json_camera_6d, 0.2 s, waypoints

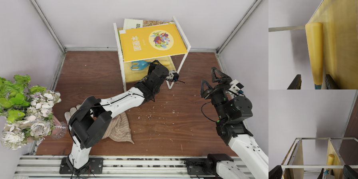R 333 -59 615, -12 -87 48, 2 48 88, 92. L 113 -130 730, 16 -68 71, -10 71 70, 37. Camera 769, 1 -47 -88
{"right": {"position": [0.333, -0.059, 0.615], "rotation": [0.993, -0.113, 0.042, 0.017, 0.478, 0.878], "gripper": 0.092}, "left": {"position": [0.113, -0.130, 0.730], "rotation": [0.982, 0.183, -0.051, -0.096, 0.708, 0.699], "gripper": 0.037}}

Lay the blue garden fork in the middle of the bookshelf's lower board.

{"right": {"position": [0.333, -0.061, 0.603], "rotation": [0.993, -0.105, 0.051, 0.000, 0.439, 0.898], "gripper": 0.092}, "left": {"position": [0.110, -0.115, 0.714], "rotation": [0.983, 0.177, -0.053, -0.089, 0.709, 0.700], "gripper": 0.037}}
